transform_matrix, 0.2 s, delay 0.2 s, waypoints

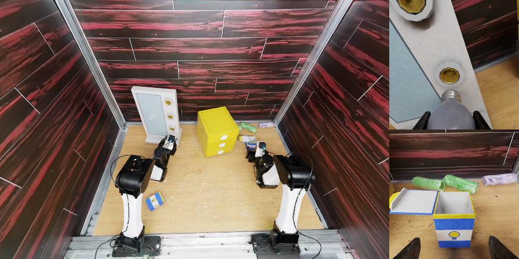R 481 -324 67, 98 -4 -17, -5 -100 -1, 68. L 514 195 125, 99 -14 -5, -15 -92 -35, 42. Camera -76 60 882, 66 -2 -75, -2 -100 1
right matrix: 0.170 -0.047 0.984 0.481 -0.015 -0.999 -0.045 -0.324 0.985 -0.008 -0.171 0.067; gripper: 0.068
left matrix: 0.001 -0.146 0.989 0.514 -0.359 -0.923 -0.136 0.195 0.933 -0.355 -0.053 0.125; gripper: 0.042

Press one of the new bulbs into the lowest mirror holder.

right matrix: 0.176 -0.046 0.983 0.482 -0.010 -0.999 -0.045 -0.324 0.984 -0.002 -0.176 0.068
left matrix: -0.039 -0.142 0.989 0.516 -0.338 -0.930 -0.147 0.193 0.940 -0.340 -0.011 0.138; gripper: 0.035
